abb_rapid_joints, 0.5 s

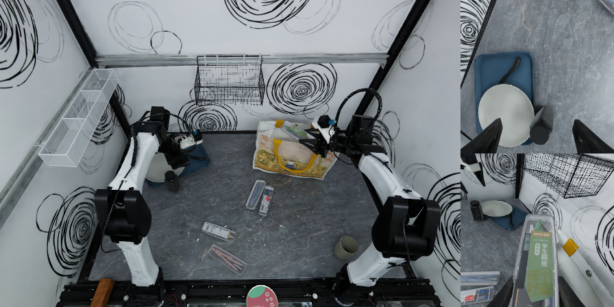R joints -8 96 79 -15 -59 -41, 451 -215 285, 54 80 -27, 84 -50 20, 42. L joints -4 108 106 -66 16 62, 433 231 211, 35 -30 -89, -89 -41 -21, 76. Camera -129 60 892, 64 -1 -77, -2 -100 0
T_ROB_R: MoveAbsJ [-7.6,96.2,79.0,-15.3,-59.2,-40.8], vmax, fine, tool0;
T_ROB_R: g_MoveTo 42.1;
T_ROB_L: MoveAbsJ [-3.9,107.7,105.7,-66.0,15.8,62.0], vmax, fine, tool0;
T_ROB_L: g_MoveTo 76.3;

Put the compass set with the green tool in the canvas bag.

T_ROB_R: MoveAbsJ [-10.3,121.9,110.6,-29.1,-64.2,-55.8], vmax, fine, tool0;
T_ROB_R: g_MoveTo 0.0;
T_ROB_L: MoveAbsJ [-3.9,107.7,105.9,-66.1,15.8,62.0], vmax, fine, tool0;
T_ROB_L: g_MoveTo 76.8;
